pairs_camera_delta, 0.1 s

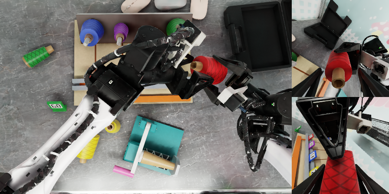R 160 -70 549, -83 -56 3, 47 -72 -52, 67. L 128 -67 528, 89 -8 45, 38 69 -62, 85. Camera 719, 3 -10 -99

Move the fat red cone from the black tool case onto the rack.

R: position x=+0 y=+0 z=+0 grip=-42 | L: position x=+5 y=-7 z=+1 rotation rx=+0.8 ry=-0.4 rz=-0.9 grip=+1
